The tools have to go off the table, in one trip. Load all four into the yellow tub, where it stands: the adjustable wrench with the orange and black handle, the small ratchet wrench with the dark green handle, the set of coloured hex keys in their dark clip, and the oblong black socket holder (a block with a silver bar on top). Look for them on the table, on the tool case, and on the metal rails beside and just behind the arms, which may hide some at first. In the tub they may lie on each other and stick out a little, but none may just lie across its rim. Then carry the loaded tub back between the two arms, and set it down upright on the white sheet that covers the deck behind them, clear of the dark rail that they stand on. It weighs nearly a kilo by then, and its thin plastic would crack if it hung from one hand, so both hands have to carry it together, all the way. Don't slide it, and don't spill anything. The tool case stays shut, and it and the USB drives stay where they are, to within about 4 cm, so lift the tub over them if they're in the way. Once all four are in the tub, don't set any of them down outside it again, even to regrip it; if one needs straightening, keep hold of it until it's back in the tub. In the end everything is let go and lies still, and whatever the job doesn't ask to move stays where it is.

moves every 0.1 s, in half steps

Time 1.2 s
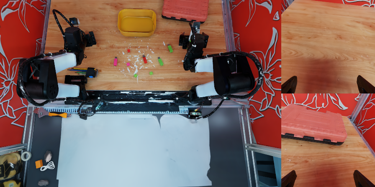C580 R572687366522541589597484483094 L420695370489555582599498515094

R512516469486510514500 L485508481490502496500
R524532438471520525500 L471518464480504491500
R545522395463536542500 L430508445475498485500
R563518364458550552500 L401496432473492481500
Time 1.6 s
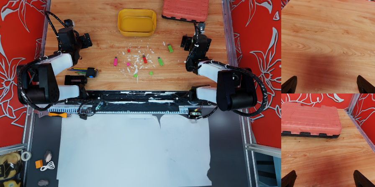C580 R576685359525548584596495474094 L411696365488562577598494519094

R569526341451560553500 L387486421475486480500
R566540330444562554500 L392480418476486478500
R563542327440566550500 L404476412479486478500
R565536323443570547500 L409476404481486477500
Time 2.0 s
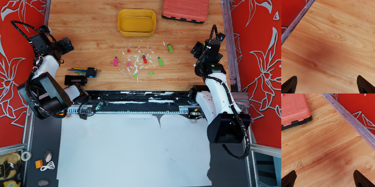C580 R589684338535568565582511444094 L388693351482571568592488538094

R559526325451572542500 L420478391482484479500
R556518331458574535500 L427478384482482479500
R555512341466572528500 L448478375482482481500
R556504351471568519500 L462478369483480483500
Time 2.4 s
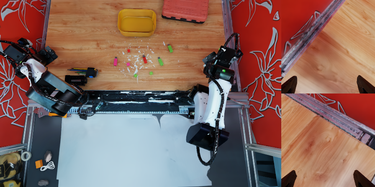C580 R602686314544582536550511414094 L372691331476579556581484556094

R561500357477568511474 L485478361485478484500
R563494364482566501474 L501478357485476484500
R571488369487566490462 L513480356486474488500
R581484377490566481475 L520480357486472491500
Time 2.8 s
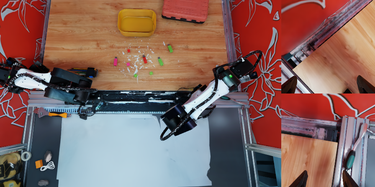C580 R614686291553584507505505400051 L367689306469585543565485575094

R565490398493554482487 L522484356486468494500
R545502420493540487500 L518484357486466497500
R523506458494518494500 L527488362487464498480
R512504483496504496500 L539490368487464501480
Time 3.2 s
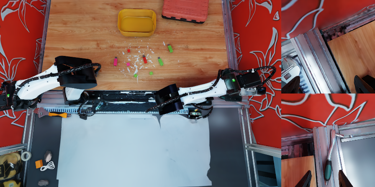C580 R620686278558581491481503402044 L368689280461588526540490591080

R507500499 L565494384489462508473
L583498397489460511483
R499502496499500501500 L585508423491462511491
R496504493497504503500 L574514447496466507500
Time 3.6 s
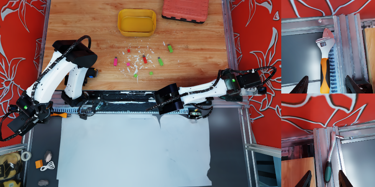C580 R621686278559580491482502402044 L378689260452588505511500599059

R493504493 L541510482501486504500
R494504494 L515502504
R494504491 L500498517506510506500
R494504491 L497498520507508504500
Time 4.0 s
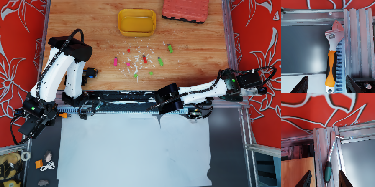C580 R621686278559580491482502402044 L383690255451587498503504600059

R494504491 L497498520507508504500
R494504491 L498500516506504503500
R494504491 L498500513
R494504494 L498500507
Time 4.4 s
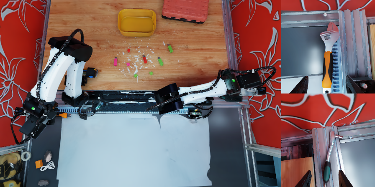C580 R620686277558581490481502402044 L383690258450587502505501600059

R497502497
hold
hold
hold
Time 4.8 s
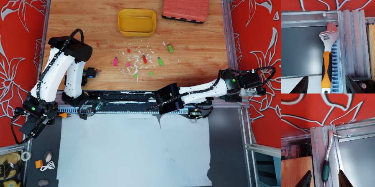C580 R620686277557581489480501402044 L383690258450587502505500600059

hold
R517506495503508492500 L486510486496498501500
R533512491503518483500 L472520474490498504500
R548544489505520482500 L457548473489500505500
R561566488505518482500 L447570471487500504500
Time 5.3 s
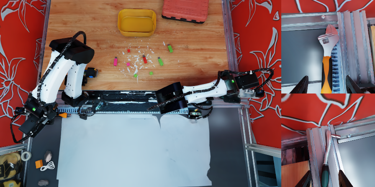C580 R622690276558580486475501403044 L380694258449586503507501600059

R561574494503506486500 L454578475490498501500
R564566499503498486500 L459572473489496503500
R549540505503496489500 L472548477490496504500
R534526506503496492500 L480528486491500503500
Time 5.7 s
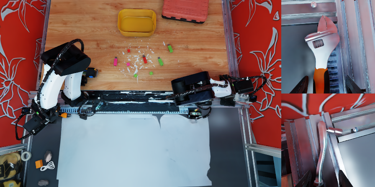C580 R625708273552584481469498405044 L376708261452587509510496599059

R525504506503496489500 L485508484491500503500
R510504504503496494500 L489502483491500503500
R501506504 L495500483493498501500
R500504506501494501500 L497500486493498501500
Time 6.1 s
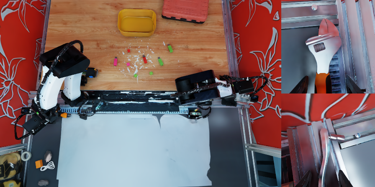C580 R628708273555581482468500405044 L375709260451587508511497599059

R499504504501494501500 L497502489494498500500
R499504504501494501500 L497502489494498500500
R499504504 L497500489
R497504506 L500500492
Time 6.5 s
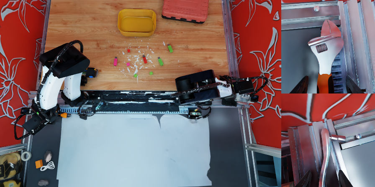C580 R628708273556581483470501405044 L374709259450586506511499599059

R497504503 L503502494
R497504503
R496504501
R496504501
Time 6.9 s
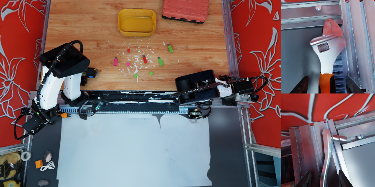C580 R628708273556581483471501404044 L375709259450587505511500599059

R496504501
R496504501500500503460 L499500501500502500460
R496504501500500503460 L499500501500502500460
R494504497499502501478 L500500500500500500460
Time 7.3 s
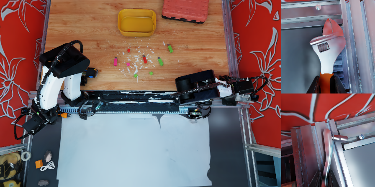C580 R628708274556581484471502404015 L375709259451587505510500599026

R496502496499502501486 L500500500500500500475
R496504496499502501486 L500500500500500500475
R496504496499502501486 L500500500500500500475
R469488491496506510490 L517476517507504496490
R444472485494510520490 L535452533514508492490
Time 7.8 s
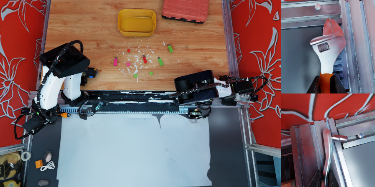C580 R626708273555582483471500404014 L376709260452587507511498599026

R435424491491508517490 L542404529510508490490
R443378499491504514490 L537362515503506494490
R480370528483482511490 L511372523486520491490
R508384548477466514490 L495408544475532480490
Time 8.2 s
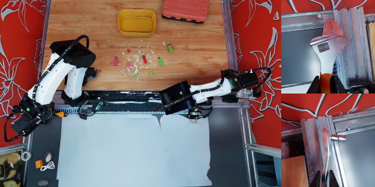C580 R620693277549586483478493403014 L379692261455589505517503599025

R515428570471446528490 L485452590474552473490
R519452579468436533490 L483468609474558470490
R516454594475428532490 L483468614473560478490
R513452605483424531490 L480464617476560484490
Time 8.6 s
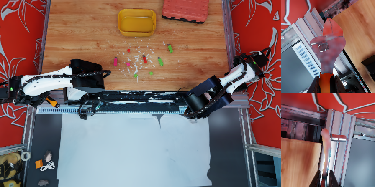C580 R620690289533593481510477403014 L377689280471595510555508583025

R503452612490422530490 L483466628482558487490
R497456615494422531490 L485466640486558488490
R487460613497420534490 L494468654493558490490
R479464613498420535490 L501468661499558490490
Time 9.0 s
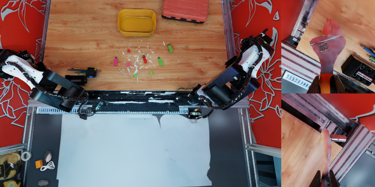C580 R620687307520597485552476418014 L378688303488599510586505551025

R467464613501416535490 L513470666504560490490
R457466614505416537490 L520472670509564486490
R443466611509414535490 L530472672513564485490
R436468609512414536490 L534472673514566486490
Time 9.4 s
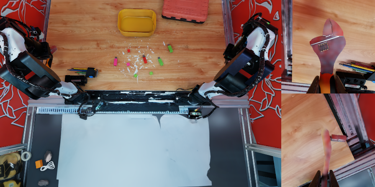C580 R612685326505599489587490451014 L382686333502599511599497514025

R422468606516414537490 L546474668516564485490
R415470602519414537490 L557474662516562485490
R404470599525414537490 L583476645517556486490
R397470595528414537490 L608478629517552486490
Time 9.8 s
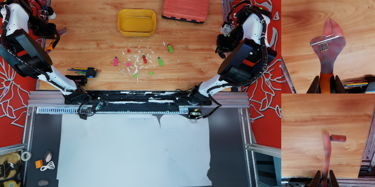C580 R599684341491599493599508492014 L391686358511598514598492482025

R387470593533416537490 L631476618517550486490
R383470592538416536490 L636476619519548485490
R374470589545416535490 L641476614523544486490
R370468593552418533490 L647476605524540485490
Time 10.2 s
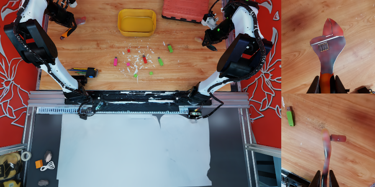C580 R580683351477597498591523534014 L413686375520597516589489456025

R362466584556418535490 L657476590524538485490
R356466576559420535490 L663474584523536483490
R348466561562422535490 L667474580523534483490
R342468550562422535490 L669474576523532483490
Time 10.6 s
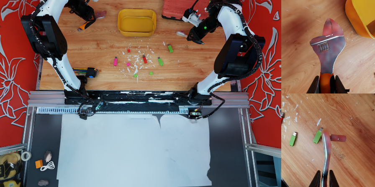C580 R561681358465593505570523568014 L435686384527595517578489439025

R338468529565424535490 L673474563524530485490
R336458520569428536490 L676472549524530485490
R361456509559442532490 L678472536524530485490
R387454507549454528490 L679472532524528485490
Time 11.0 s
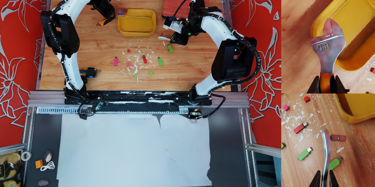C580 R538683354451587507538514592014 L462687389533593518565492424025

R429456516538472522490 L679472529524528485490
R459458521529484519490 L679474529524528485490
R476460521520494514490 L648474526521524488490
R483460517515498513490 L619474521520520489490
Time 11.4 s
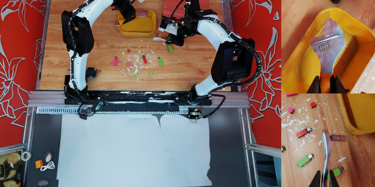C580 R532683353448585509529507596014 L492689389540590518549496413025

R483460514513498513490 L568472518514512492490
R483462514513498513490 L531468523513504493490
R483462514513498513490 L510468524510500493490
R483462514513498513490 L505468520510500493490
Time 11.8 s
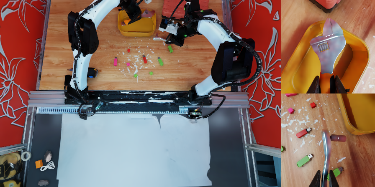C580 R532683353448585509529507596014 L498688389541589518546497411025

R483462514513498513490 L505472520509500494490
R483462514513498513490 L505472520509500494490
R483464514511498511490 L504474518509500494490
R487472513508498509490 L501484513506500494490
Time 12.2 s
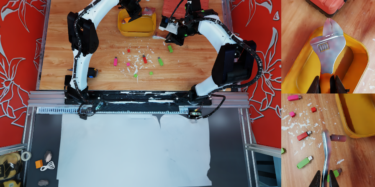C580 R531680354445583511528505596014 L498686391542588521546499411025

R491480511506498506490 L501494507
R494486511 L504494504
R496490510 L507494502
R499496504 L507494499
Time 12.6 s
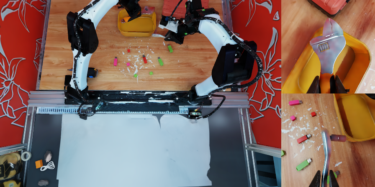C580 R530678355443581513527504596014 L498686392542588522546499411025

L507496499
L506496497
L503498497
L501498496
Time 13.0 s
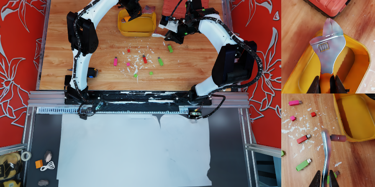C580 R530678355443581513527504596014 L498685392544587522546499411025

L501500496
L501500496
hold
hold
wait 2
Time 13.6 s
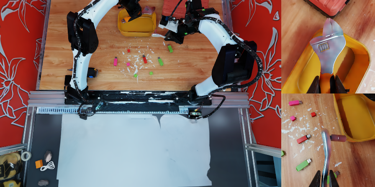C580 R530678355443581513527503596014 L498686392544587521546499411025

L499496499
L499496499
L500494500
L500492500
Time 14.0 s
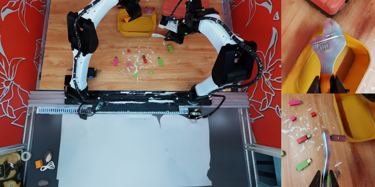C580 R530678355443581513527504596014 L498686392543588521546499411025

L500492500
L499492501
L500494500504506499490
L500496500507514496490
L499502499507514496490
L496504499506512494490
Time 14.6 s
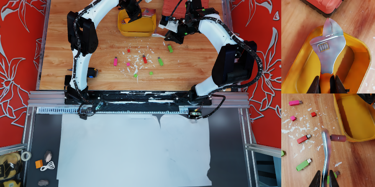C580 R530678355443581513527504596014 L498688391545587519541499409025

L494506506506506494490
L496506513507502496490
L497520514507500496490
L498536516507500496490
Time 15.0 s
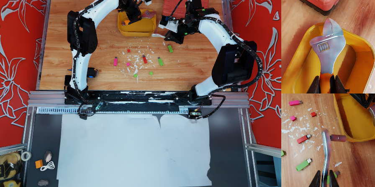C580 R530678355443581513527504596014 L498693390546587519539500408025

L497552511506498497490
L497558511504498496490
L494566508
L486580503
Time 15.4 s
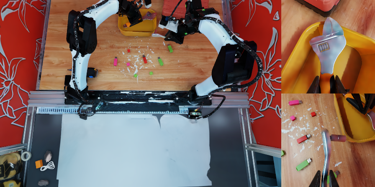C580 R530678355443581513527504596014 L500697392552583523538502407026

L482584495493496510490
L473586490488494514490
L469580485486494517490
L469578485484494518490
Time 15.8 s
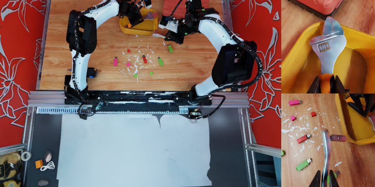C580 R530678355443581513527504596014 L502699393554580525537503407026

L468576484483494520490
L466576483483494520490
L465572478481494521514
L462566473478494521512
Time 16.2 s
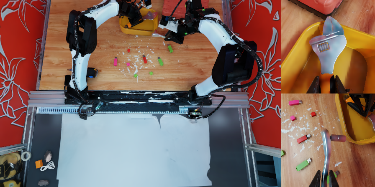C580 R530678355443581513527504596014 L501699393553581524537503407031

L465564473478494521511
L472558477481496515500
L472532474479496515500
L471508470477496517500
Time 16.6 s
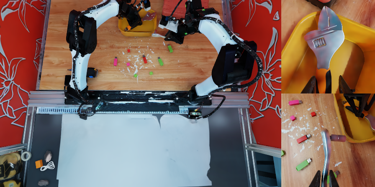C580 R530678355443581513527504596014 L499701390549585520538500408037

L462462470474484514500
L459420475476474510500
L420424461469452508500
L383432446463432508500
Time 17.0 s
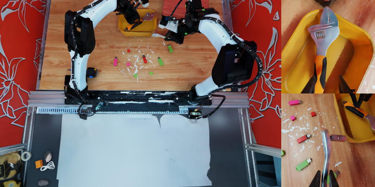C580 R530678355443581513527504596014 L494692387545588517548492413037

R481500524501504499490 L348454424457418511500
R461502546501508499490 L336480414452412513500
R421502574501506499490 L337498407449410513500
R394504592 L344506403449412513500
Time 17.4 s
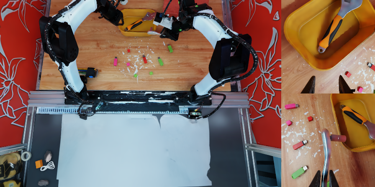C580 R524678359444582512527504596014 L473684378537591517575482437037

R380504597499502499490 L346502399452410513500
R377506594496502499490 L347496397453410515500
R383506592494502497490 L349492396456410515500
R387510585493502496490 L350494395456410515500
